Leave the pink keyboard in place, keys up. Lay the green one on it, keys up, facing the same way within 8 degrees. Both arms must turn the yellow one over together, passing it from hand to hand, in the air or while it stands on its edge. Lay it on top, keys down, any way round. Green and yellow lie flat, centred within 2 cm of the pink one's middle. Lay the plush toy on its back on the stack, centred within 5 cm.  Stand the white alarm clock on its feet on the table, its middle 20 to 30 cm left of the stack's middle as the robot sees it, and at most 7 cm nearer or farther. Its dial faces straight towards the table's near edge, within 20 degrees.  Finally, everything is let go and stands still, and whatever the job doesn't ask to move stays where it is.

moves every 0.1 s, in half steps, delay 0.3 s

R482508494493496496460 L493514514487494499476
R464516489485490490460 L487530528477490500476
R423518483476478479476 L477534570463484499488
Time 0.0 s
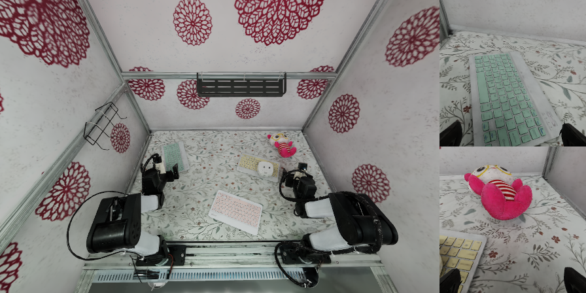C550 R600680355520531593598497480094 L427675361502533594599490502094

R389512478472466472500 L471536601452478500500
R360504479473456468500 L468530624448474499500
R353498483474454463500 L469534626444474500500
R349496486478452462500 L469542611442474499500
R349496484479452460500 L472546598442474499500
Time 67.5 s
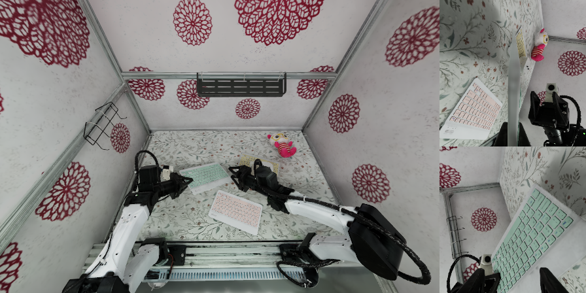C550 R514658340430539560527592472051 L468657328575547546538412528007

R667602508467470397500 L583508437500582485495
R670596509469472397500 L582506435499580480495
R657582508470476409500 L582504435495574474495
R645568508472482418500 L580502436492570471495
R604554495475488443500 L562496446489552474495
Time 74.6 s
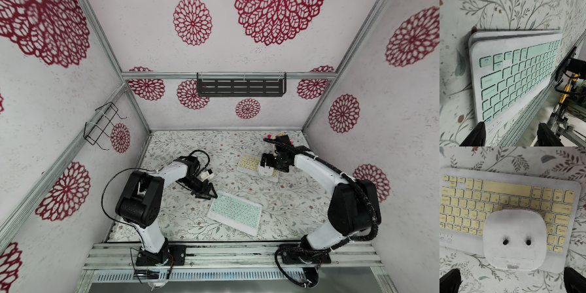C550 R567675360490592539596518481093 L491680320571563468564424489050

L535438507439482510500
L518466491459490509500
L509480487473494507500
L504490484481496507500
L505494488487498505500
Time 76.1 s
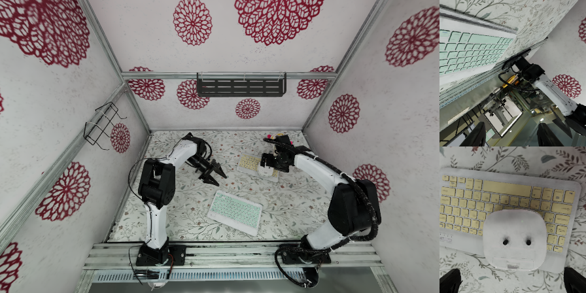C550 R567675360490592539596518481093 L501661329576546454564434540050

R503520520
R506530530
R505536536
R505540528
R507542519
R509536510
R511536501
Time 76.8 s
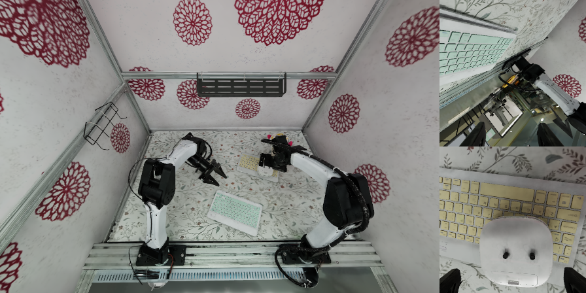C550 R566680363490592537597518481093 L501661329576546454564434539050

R511532495
R513526493
R512520491
R514520490
R513520488493500498500
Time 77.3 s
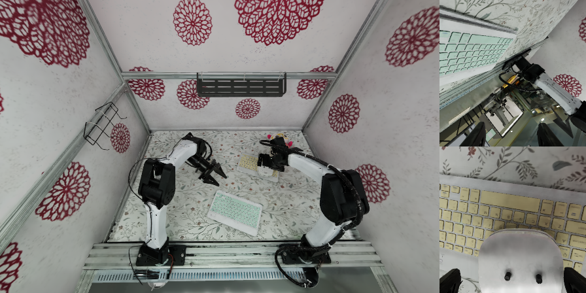C550 R565684366489591540596519482093 L501661329576546454564434539050

R513520488493500498500
R512520489
R508514490
R502508493
hold
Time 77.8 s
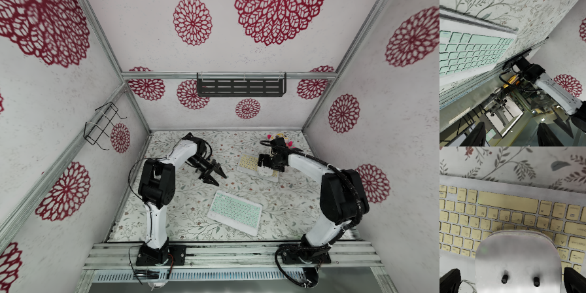C550 R566685366490591540597519482093 L501661329576546454564434539050

R496502499
R492504500
R484506500
R476504502
R478502504
R477498506
R482494509
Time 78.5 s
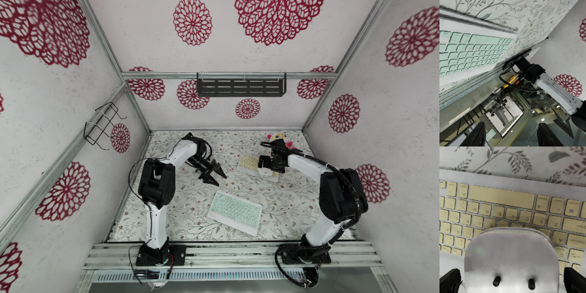C550 R567687365490592537597518482093 L501661329576546454564434539050

R486492510
R486498510
R486506510503502497500
R484514510504502493500
R484520510501502489500
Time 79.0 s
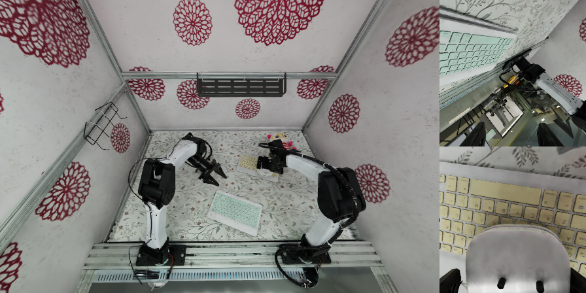C550 R565689364490593536597518482093 L501661329576546454564434539050

R486518508500502484500
R485516506497502480500
R486516502494502479500
R487516499492502477500
R489514497494502485500
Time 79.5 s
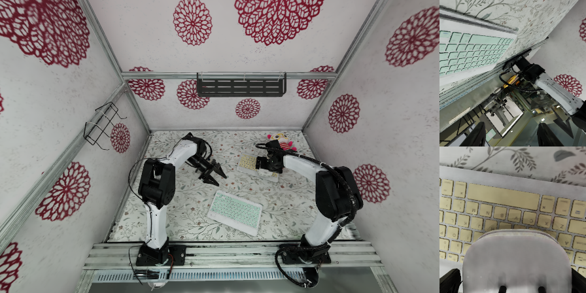C550 R565690366498592538598510482093 L501661329576546454564434539050

R489510497496502493500
R489508497
R489506497
R488506495
R486506495
